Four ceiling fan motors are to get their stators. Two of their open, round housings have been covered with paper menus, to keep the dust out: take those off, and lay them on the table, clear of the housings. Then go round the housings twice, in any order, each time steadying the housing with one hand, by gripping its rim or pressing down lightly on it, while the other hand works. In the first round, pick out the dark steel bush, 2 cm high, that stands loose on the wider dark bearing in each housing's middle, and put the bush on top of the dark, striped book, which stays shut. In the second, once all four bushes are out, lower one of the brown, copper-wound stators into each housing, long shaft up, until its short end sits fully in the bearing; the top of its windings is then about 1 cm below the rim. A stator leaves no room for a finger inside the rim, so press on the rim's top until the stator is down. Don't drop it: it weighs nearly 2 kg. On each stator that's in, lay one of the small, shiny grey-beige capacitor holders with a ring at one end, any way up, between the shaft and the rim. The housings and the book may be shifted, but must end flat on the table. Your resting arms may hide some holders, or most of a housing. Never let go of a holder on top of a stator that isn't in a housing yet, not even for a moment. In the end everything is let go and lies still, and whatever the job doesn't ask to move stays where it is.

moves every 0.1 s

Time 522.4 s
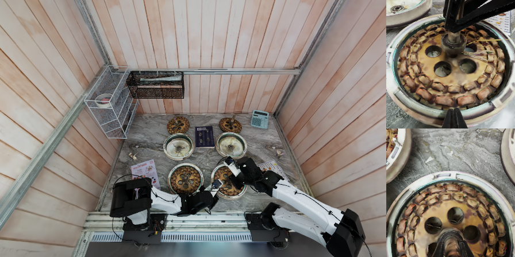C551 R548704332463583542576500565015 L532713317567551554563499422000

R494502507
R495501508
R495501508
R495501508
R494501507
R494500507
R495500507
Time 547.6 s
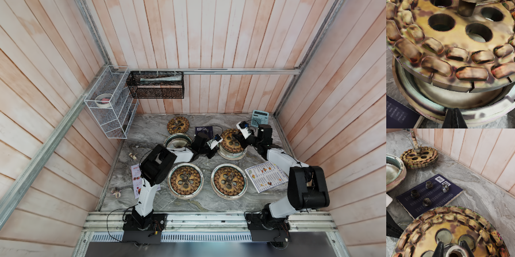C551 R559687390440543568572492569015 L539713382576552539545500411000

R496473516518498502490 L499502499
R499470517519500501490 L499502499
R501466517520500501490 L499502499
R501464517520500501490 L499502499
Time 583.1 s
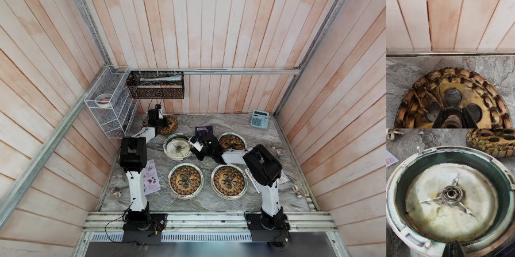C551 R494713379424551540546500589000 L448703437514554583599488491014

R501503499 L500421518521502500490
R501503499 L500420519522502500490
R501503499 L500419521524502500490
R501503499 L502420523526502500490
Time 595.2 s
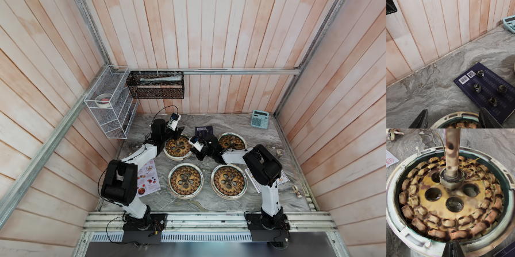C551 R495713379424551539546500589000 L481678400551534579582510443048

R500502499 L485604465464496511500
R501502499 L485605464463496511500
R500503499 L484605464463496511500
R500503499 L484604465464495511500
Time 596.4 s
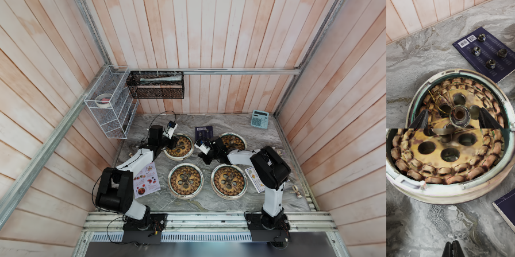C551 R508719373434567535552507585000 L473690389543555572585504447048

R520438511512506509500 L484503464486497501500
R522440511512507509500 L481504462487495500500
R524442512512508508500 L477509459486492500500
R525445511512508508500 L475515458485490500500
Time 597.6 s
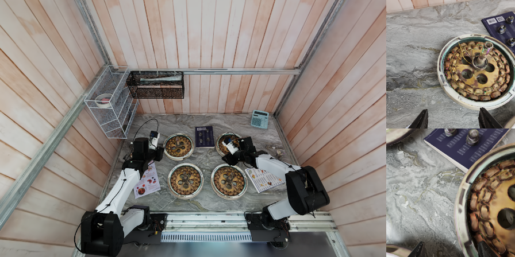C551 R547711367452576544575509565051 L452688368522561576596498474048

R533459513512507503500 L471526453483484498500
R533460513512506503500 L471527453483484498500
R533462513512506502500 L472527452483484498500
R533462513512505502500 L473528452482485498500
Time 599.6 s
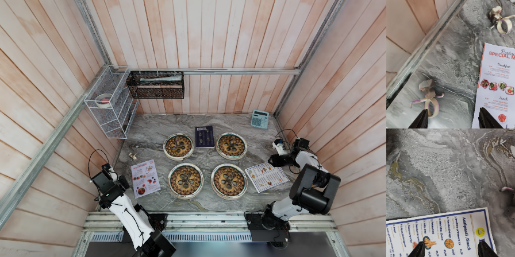C551 R618714360484590541598511514051 L402701321463578550582502557048

R539473528513503491500 L508524471490497489500
R534473529513502490500 L512524477492499489500
R532474529514501490500 L513522481493500489500
R534475529514502490500 L512522480494498489500
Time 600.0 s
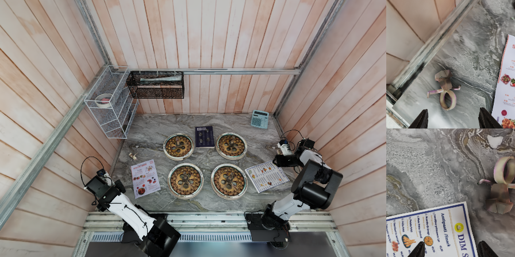C551 R625716359486591539599511510051 L398704315461581544578504562048

R533474529514502490500 L512520483495498489500
R531472531514501490500 L513517487496500490500
R529470533515500489500 L514515489496500490500
R528471532515500489500 L515515490497500491500
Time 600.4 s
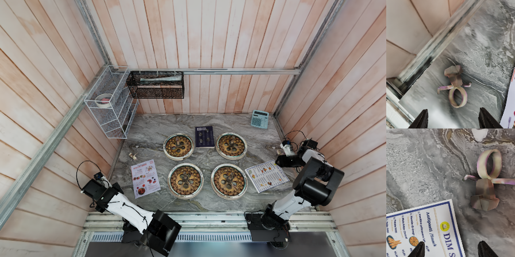C551 R629718359488592537599510507051 L395706312460583540576505565048

R526471530515500490500 L515515490497500491500
R527471531515501490500 L515515490497500491500
R528470532515501489500 L515514491497500490500
R525469532516500489500 L517513493498500490500
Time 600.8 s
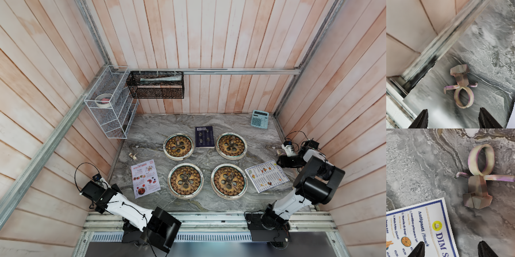C551 R631719359489593536599510505051 L394708311459583538574506567048

R523469532516500490500 L519512494498501490500
R521468531516499490500 L520511495498501490500
R520468531516499490500 L520511495498502490500
R519468532516499490500 L520511495498501490500
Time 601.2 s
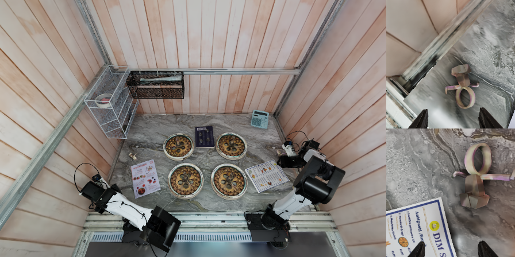C551 R632719359489593536599510504051 L393708311459583538574506567048

R519468532516499490500 L520511495498501490500
R517470529515499491500 L520511495498501490500
R512476522512499493500 L519510495498501491500
R506482514509499495500 L516509495498501492500
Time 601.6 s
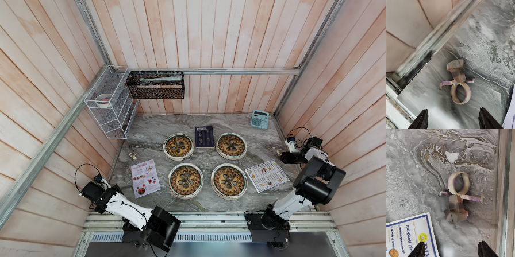C551 R636714365496589545600502505051 L396709310464585538575502566048

R503488509506499497500 L512507495498500494500
R501494505503499499500 L508504496499500496500
R500499502 L504502498
hold
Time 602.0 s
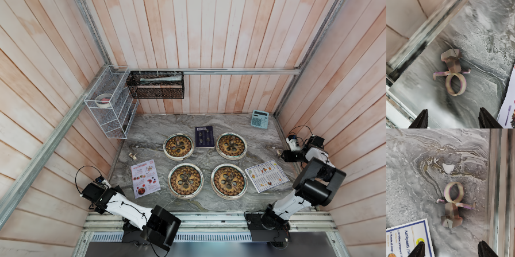C551 R637711367497587549600500506051 L399711309468587537575499566048

hold
R500502499
R500502499
R500502499
R499502499
R499503499
R499503498
R499503498
R499503498
R499502499
R499502499
R499502499
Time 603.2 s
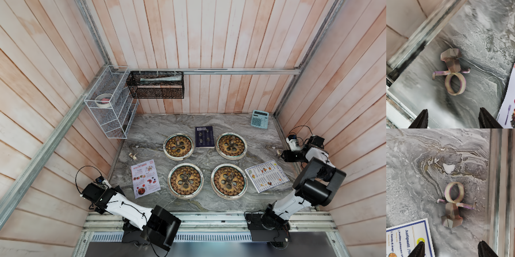C551 R637711367497587549600500506051 L399711309468587537575499566048

R500502499
hold
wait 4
R500513503 L498512504
R500523506 L496522508500499500500
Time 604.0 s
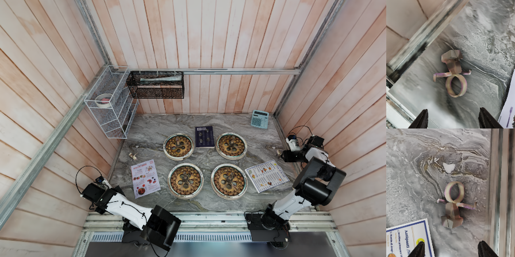C551 R637712367497587548600500506051 L398713310468587538575500566048

R501530507 L496527510
R499524505 L494517508
R500518507 L489511506500496503500
R501513508 L487509505500496503500
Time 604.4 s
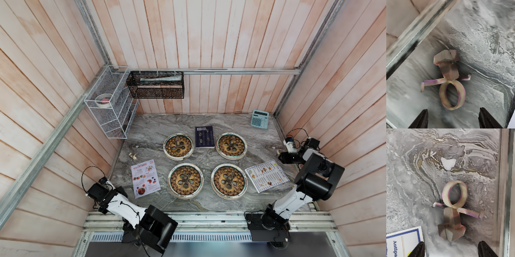C551 R638719369496588548600501507051 L398719312468587538575499566048

R500515507 L490512505500497502500
R499513504 L493509503499497501500
R499512503 L493506503499498502500
R499510503 L493505503500498502500
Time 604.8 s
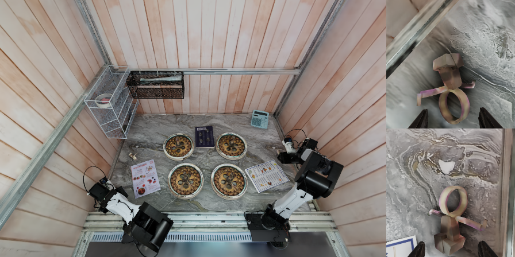C551 R638722370496587549600500507051 L397723313468587537575499566048

R498512503 L494508502
R498513502 L495509502
R498514502 L495509502
R499512501 L495506502
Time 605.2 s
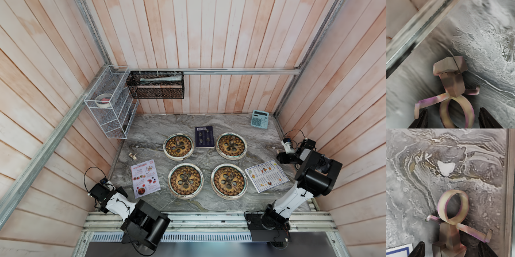C551 R638725372496587549600501508051 L396726313468587537574498567048

R499509500 L496504502
R499506499 L497501502
R499504498 L498501501
R498505498
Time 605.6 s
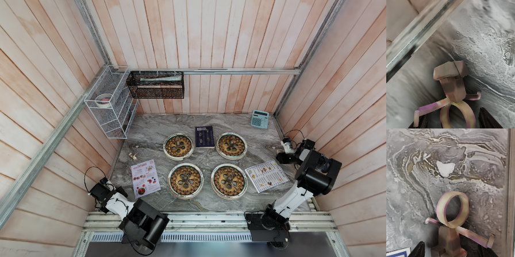C551 R638726372496587549600500507051 L395726314467587538574499567048

R499504498 L500502499
R500502499 L500502499
hold
hold
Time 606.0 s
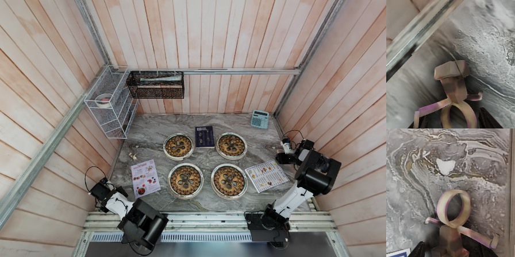C551 R637727372497587549600500506051 L395726314467587537574499568048

hold
hold
hold
R499500500500500500460 L501500500500501500460
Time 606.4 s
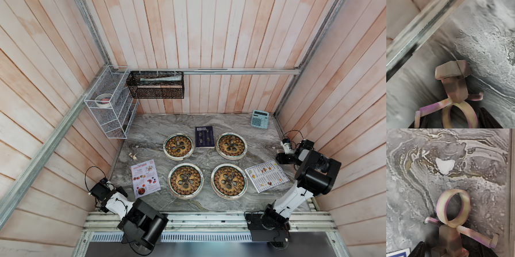C551 R637727372497587548600500506042 L395726314467587536573500568040

R499500500500500500460 L500500500500501500460
R500500500500500500467 L501500500500501500469
R500500500500500500468 L501500500500500500470
R500500500500500500468 L501500500500500500470
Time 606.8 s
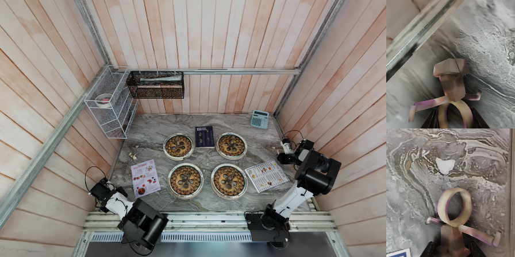C551 R637727372497587548600500506033 L395726314467587536573500568030

L500500500500500500470
R500492500 L501492500
R500484500 L501484500
R500469500 L500469500
R500455500 L498455501
R495450498 L509454505500501501490
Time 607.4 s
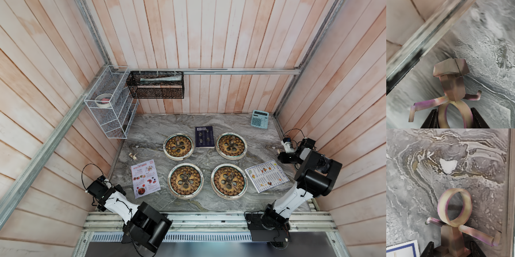C551 R637722371496588547600501506033 L394717315465586537574500568030

R488454494503499499490 L524462506
R485469491 L529478503498501496490
R482479488 L532483500497498495490
R478486485501499501490 L533482500497497496490
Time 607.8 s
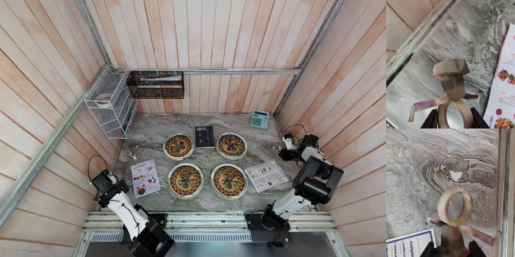C551 R633713369497587549600500507033 L403710318468586540578500562030

R476488483 L533480503498497498490
R476485484 L533477502499496499490
R478484486503500500490 L532478501499493499490
R477486485 L532479501499492499490
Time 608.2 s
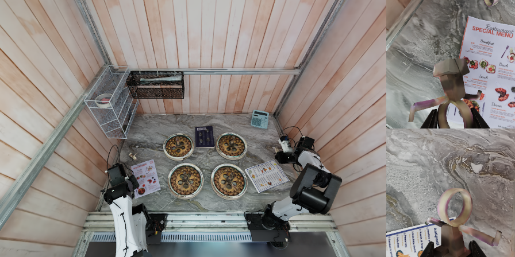C551 R625710364495587550600501509033 L417704322473586543584499555030

R477488484502500500490 L531480500499491500490
R476488484 L529479499500489501490
R476488484502500500490 L527480499500488501490
R476488484502500500490 L526480499500487502490
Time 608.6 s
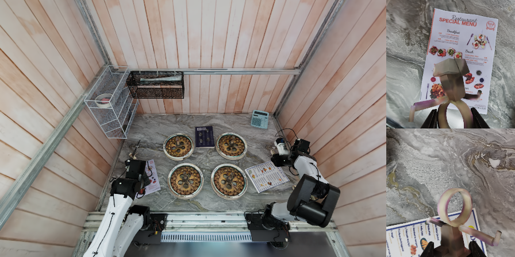C551 R616708360494586551599501510033 L432699324477588543586498550030

R476489484502500500490 L525480500501487502490
R476490483 L526480502503488503490
R484493488 L512484500503487503490
R485493488502501500490 L513483501504488503490
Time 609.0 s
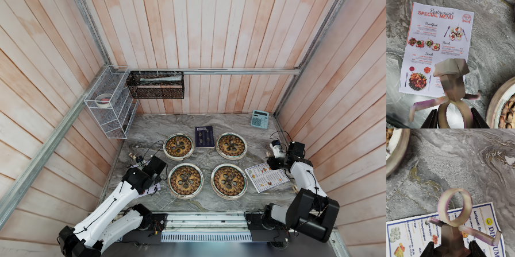C551 R609706355494585552599500512033 L444696326477588541585498552030

R484493487 L516482502504490503490
R478492484 L528479504504495503490
R485491489 L517483504504494503490
R485492488502501500490 L516485503503493503490
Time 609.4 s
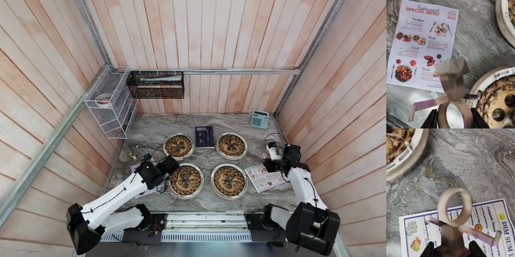C551 R602705352493584554599500513033 L454693327477588542585497553030

R484495486 L519483503503495503490
R477494483 L529479505504497503490
R485493488 L519484504503497503490
R486494487501502500490 L517486504503496504490
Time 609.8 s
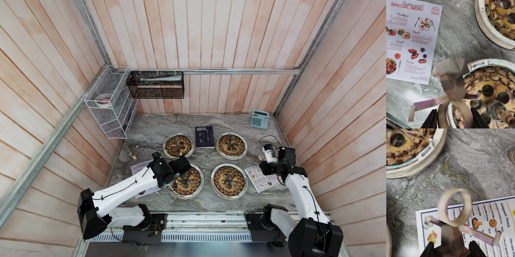C551 R596703348492583555599500515033 L465690328478588543585495553030

R485496486 L519485504503497505490
R479495483501501500490 L529482505503499505490
R478492482502501500490 L533483506503499504490
R479493482502502500490 L531485506503499505490
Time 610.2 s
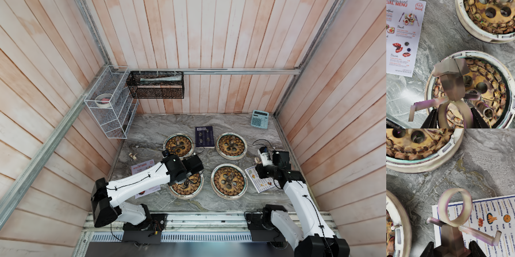C551 R587702343490582556598500518033 L478687330479587544586495551030

R480494482501503500490 L529486505503499505490
R480496482501504500490 L529490505502499506490
R481496482501505500490 L530493504502499506490
R484496484501506500490 L526495504502499506490
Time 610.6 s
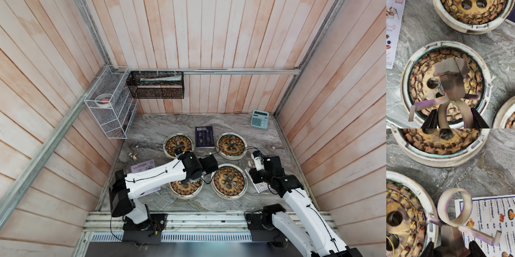C551 R577701337487582556597500522033 L492686331480587545586494550030

R484496484501507500490 L526502501502500506490
R483496485502507500490 L525507500501500506490
R488496488502507500490 L519508499501499506490
R489498489503508500490 L514517497501499506490
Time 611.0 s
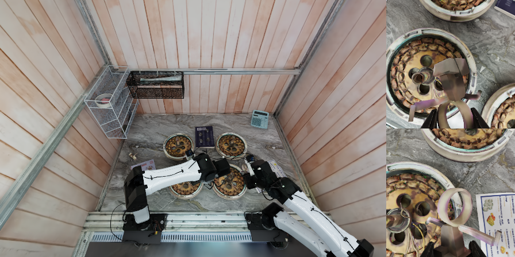C551 R569700332485582556597501525033 L503690330479587544587497549030

R488499490504509500490 L511524494500498505490
R489499492504507500490 L508521494501498503490
R492503496504508500490 L499530493500498504490
R496506499504510499490 L491534493499498503490
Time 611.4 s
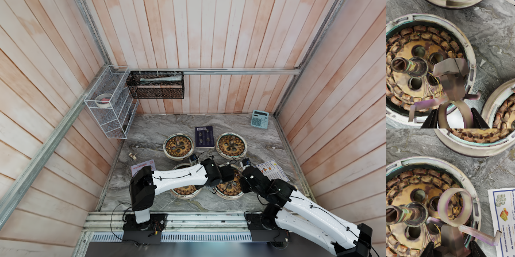C551 R563702327486581556597500524033 L506698328477587544587498549030

R494507499504507499490 L489532493499498503490
R496509506505507501490 L493527498
R500510512505507502490 L497520502
R501509514505506502490 L497517504
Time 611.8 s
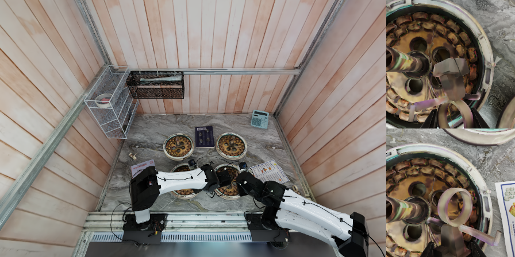C551 R561708326489582556598498522033 L504707327477587543587499549030

R500506514505504502490 L495515505
R498503514506503503490 L494513505
R498502512506502503490 L493512504500499503490
R498499510505501502490 L492509503499499504490
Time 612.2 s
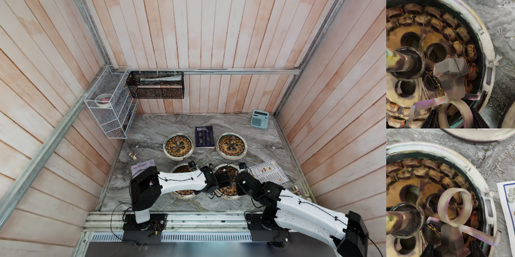C551 R561712328489581557598499519033 L505710327479587544587496550030

R498498510504501501490 L491508504499499505490
R498499509504500501490 L491509504499499505490
R499501509504500501490 L489511503499499506490
R499502508504500501490 L489512503499500506490
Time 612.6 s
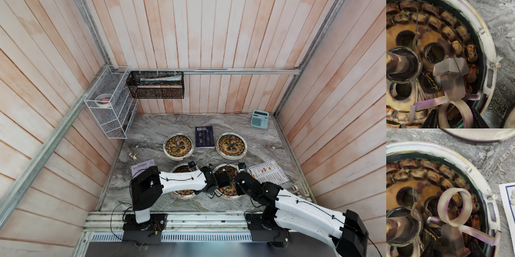C551 R561714329490581558598499519033 L505712328480588544586495550030

R499499508503500501490 L489509503499500506490
R498496507503500501490 L490506503499500506490
R498495506503500501490 L490504503499500506490
R498495505503500501490 L490503502499500506490
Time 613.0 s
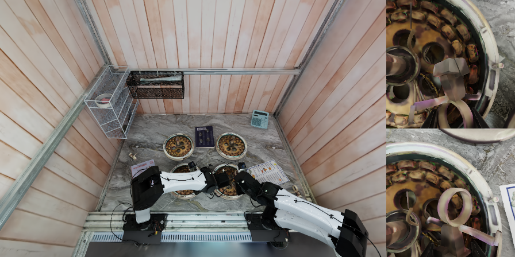C551 R561714330490581558598499518033 L505713328480588544587495550030

R499494505503500501490 L490503502499500506490
R500495505 L489503502499499506490
R500496504 L490502501499499506490
R500497503 L491501500499500505490
